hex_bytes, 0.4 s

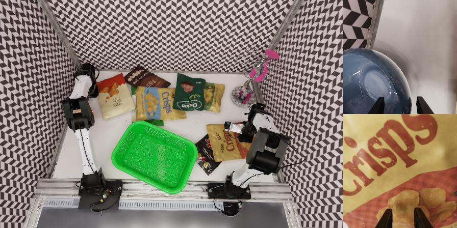R 387 958 398, -1 100 2, 38 -1 92, 23. L -485 960 654, -44 89 10, 87 39 30, 37. Camera 1000, 1 87 49, 100 -1 0

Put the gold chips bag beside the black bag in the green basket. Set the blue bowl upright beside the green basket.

7FF8028048027F37F6C217FC7FF7FB8008008009A1
